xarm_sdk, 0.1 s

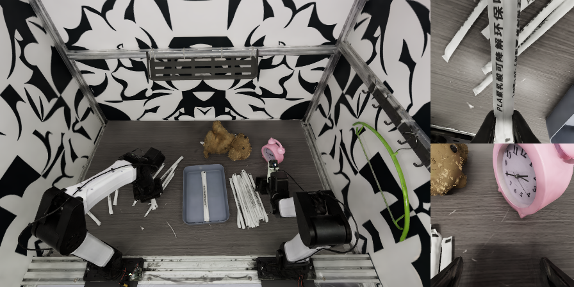R 352 -297 31, 81 -3 -59, -1 -100 3, 84. L 233 192 83, -2 1 -100, 34 -94 -2, 15. Camera -144 -61 894, 63 0 -78, 0 -100 -1
right.set_servo_cartesian([351.8, -296.9, 31.3, 176.7, -54.0, 2.0])
right.set_gripper_position(850)
left.set_servo_cartesian([232.7, 191.6, 82.7, -179.0, 0.8, 19.6])
left.set_gripper_position(153)

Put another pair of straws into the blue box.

right.set_servo_cartesian([351.9, -296.9, 31.4, 176.7, -54.1, 2.0])
left.set_servo_cartesian([221.5, 116.2, 89.8, -179.6, 0.4, 11.2])
left.set_gripper_position(140)
